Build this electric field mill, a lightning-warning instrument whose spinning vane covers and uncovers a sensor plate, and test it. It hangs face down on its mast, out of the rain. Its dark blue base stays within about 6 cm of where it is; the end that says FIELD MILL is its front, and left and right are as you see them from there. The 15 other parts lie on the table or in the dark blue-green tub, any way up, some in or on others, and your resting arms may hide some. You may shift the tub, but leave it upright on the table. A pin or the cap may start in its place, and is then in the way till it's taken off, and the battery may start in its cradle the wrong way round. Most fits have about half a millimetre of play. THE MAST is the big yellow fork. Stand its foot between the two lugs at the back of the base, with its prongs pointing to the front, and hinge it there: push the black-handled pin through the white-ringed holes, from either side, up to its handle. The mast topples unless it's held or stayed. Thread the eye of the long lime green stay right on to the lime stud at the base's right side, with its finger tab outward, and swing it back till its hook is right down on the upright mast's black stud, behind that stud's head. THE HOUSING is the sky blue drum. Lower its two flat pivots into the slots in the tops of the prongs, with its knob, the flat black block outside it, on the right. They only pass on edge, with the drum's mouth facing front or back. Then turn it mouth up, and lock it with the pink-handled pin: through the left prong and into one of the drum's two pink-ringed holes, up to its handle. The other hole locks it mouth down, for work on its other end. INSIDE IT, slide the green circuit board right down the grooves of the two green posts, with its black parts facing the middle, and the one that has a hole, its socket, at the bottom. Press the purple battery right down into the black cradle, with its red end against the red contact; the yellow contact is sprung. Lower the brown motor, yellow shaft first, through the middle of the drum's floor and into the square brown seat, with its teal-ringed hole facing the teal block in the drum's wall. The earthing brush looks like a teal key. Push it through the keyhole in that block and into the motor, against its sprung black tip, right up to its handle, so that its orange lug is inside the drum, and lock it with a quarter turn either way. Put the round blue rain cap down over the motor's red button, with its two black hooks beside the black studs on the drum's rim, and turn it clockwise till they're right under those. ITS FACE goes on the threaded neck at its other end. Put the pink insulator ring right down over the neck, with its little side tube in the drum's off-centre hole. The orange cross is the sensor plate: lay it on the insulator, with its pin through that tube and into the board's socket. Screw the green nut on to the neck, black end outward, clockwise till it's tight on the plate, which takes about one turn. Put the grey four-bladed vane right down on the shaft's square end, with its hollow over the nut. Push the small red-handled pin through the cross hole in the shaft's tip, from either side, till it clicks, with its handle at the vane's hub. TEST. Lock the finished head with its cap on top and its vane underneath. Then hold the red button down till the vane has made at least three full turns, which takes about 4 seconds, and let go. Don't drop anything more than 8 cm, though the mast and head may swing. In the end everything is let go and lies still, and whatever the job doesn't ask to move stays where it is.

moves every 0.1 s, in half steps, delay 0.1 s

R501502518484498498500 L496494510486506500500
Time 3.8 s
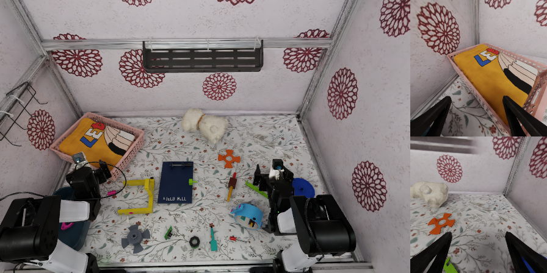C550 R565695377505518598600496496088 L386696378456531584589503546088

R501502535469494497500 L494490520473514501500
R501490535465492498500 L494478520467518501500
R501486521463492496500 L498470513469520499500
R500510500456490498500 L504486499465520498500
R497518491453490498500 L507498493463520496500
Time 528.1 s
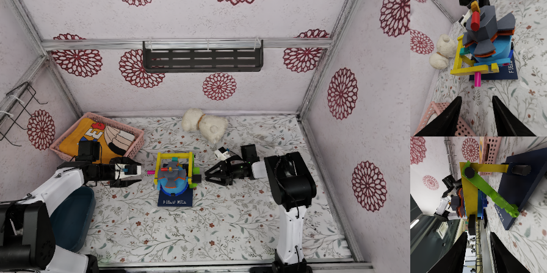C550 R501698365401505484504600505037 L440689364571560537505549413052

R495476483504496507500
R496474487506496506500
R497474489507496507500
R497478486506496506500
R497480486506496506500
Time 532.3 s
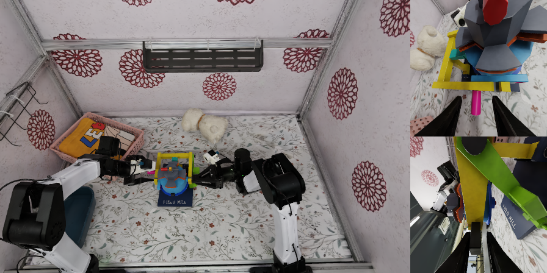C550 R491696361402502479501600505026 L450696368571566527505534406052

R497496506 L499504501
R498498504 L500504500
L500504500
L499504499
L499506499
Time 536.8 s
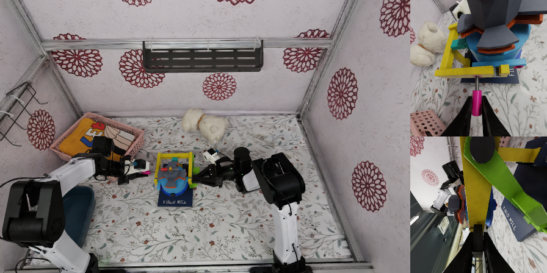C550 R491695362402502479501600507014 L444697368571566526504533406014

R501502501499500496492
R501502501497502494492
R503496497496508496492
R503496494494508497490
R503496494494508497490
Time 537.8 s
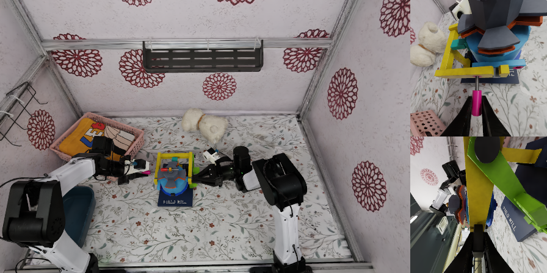C550 R491695361402504480502600508014 L444697368571565526504533406014

R503498497
hold
hold
hold
hold
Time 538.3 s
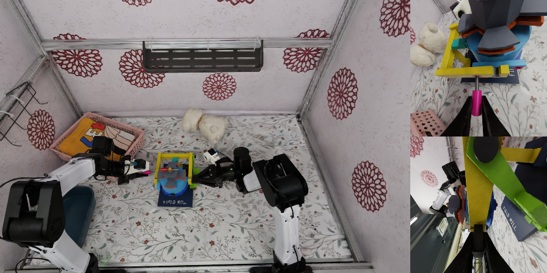C550 R491695361402504481503600507014 L444697368571565526504533406014

R503500500511500500490
R504502502524502499490
R501502501538500499490
R500504500550500500490
R499504501557498501490
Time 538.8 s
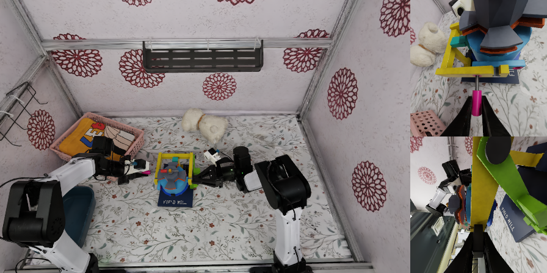C550 R491695360402507483503598519014 L444697368571565526504533406014

R497504503559496501490
R497504506562496501490
R496502504564496500490
R497500506565496501490
R496500507566496500490
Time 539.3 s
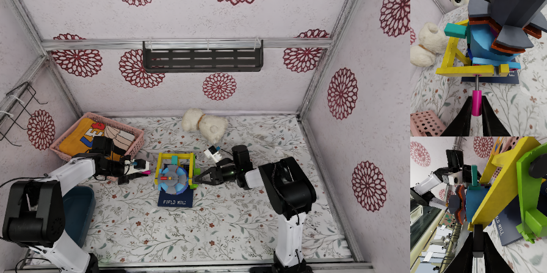C550 R491695360402512485503586551014 L444697368571565526504533406014

R497500508566496500490
R496498507565496501490
R497496508565498501490
R496496507565498501490
R496496507565498501490
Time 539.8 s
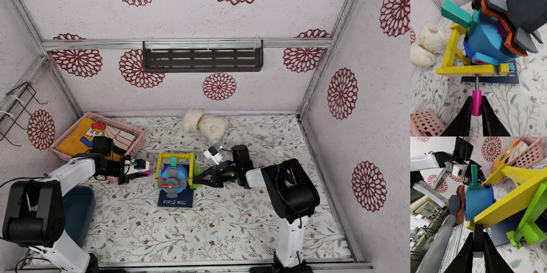C550 R491695361402517489502564577014 L444697368571565526504533406014

R497494508568498501490
R496494510568498501490
R496494510568498501490
R496492510568496501490
R496492510569496503490
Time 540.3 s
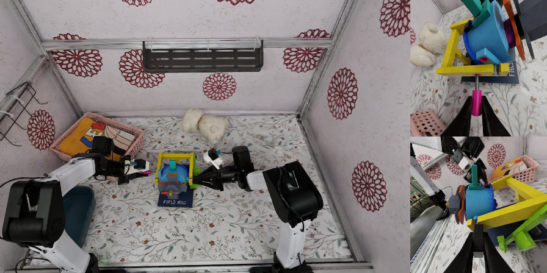C550 R492695361402520494502536593014 L444697368571565526504533406014

R496492510569496503490
R496492510569498503490
R494490508569498503490
R494490508571498501490
R494490508569496503490
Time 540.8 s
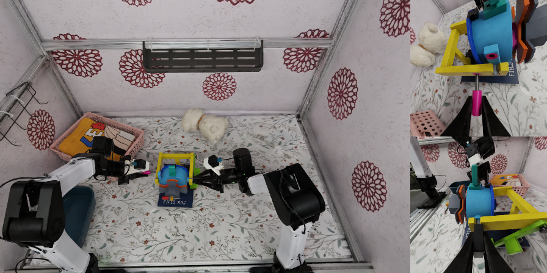C550 R492695361402521501501501600014 L444697368571565526504533406014

R496490507568496501490
R494488508568496501490
R494488506568496501490
R494488506569496503490
R494488506569496503490
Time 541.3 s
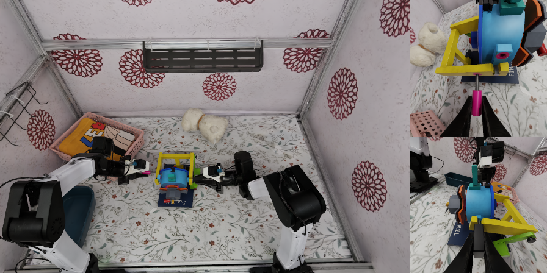C550 R492695361402520507500468595014 L444697368571565526504533406014

R496488507569496503490
R494486506569496503490
R494486506569494503490
R493486504569494503490
R494488503569492503490
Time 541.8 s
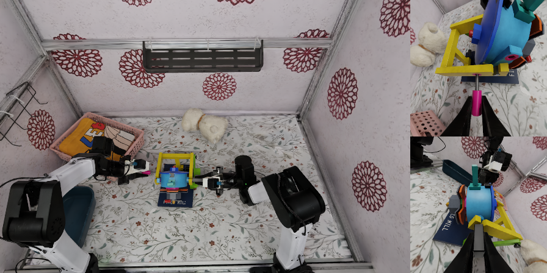C550 R491694360402518513499438578014 L444697368571565526504533406014

R493488501571492504490
R493488501571492504490
R493488501572492503490
R493488501572492503490
R494488500572492503490
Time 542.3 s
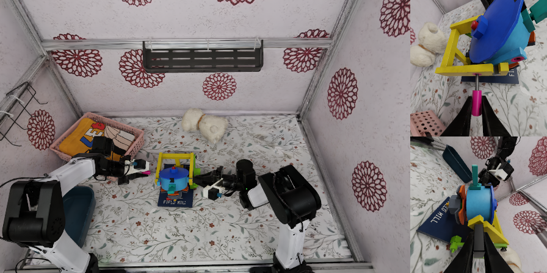C550 R492694360402513517498415553014 L444697368571565526504533406014

R493488498569492503490
R493490498569492503490
R493490498568492501490
R493492498565492501490
R494494497559492501490
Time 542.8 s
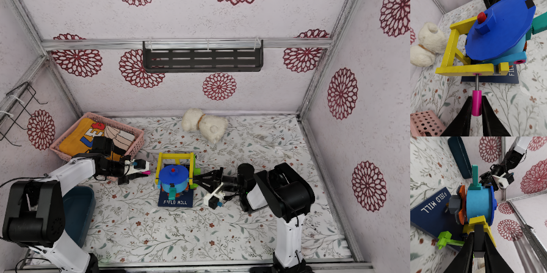C550 R492694360402507519497403524014 L444697368571565526504533406014

R494496497557494501490
R494498497548494501490
R494500497542494501490
R496500498531494501490
R494500497523494500490
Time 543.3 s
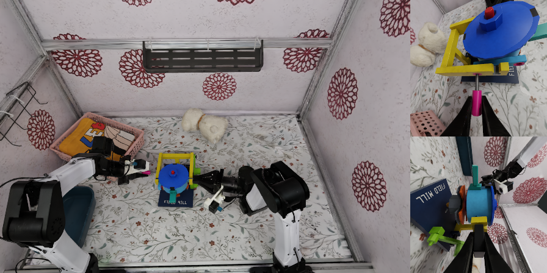C550 R492694360402503520497400504014 L444697368571565526504533406014

R494500497517494500490
R494500497516494502490
R494500497514494500490
R494500497511494500490
R494500497506494500490
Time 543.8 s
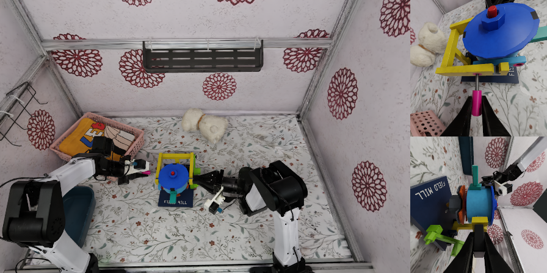C550 R492694360402502520497400498014 L444697368571565526504533406014

R496500498503494500490
R496500498
R496500498
R496500498
R497500497
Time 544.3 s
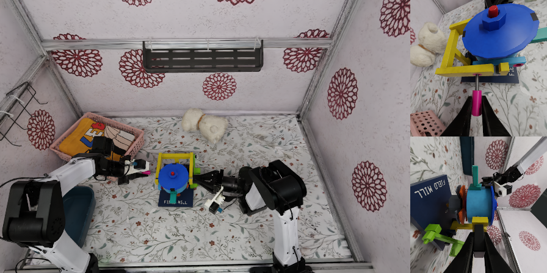C550 R492694361402502519497400495014 L444697368571565526504533406014

R497500497
R497500497
R497500497
R497500497
R499500496
R499500496
R499500496
R499500496
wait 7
R497500497500500500520
R497500497500500500520
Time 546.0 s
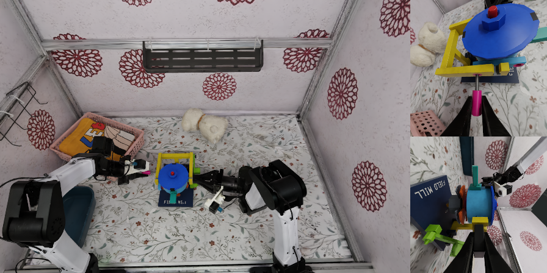C550 R491695360401502517497400496017 L444697368571565526504533406014

R501500501501502501516
R511500520501512501500
R512498524503514500500
R511500520501512499500
R510502519500512500500
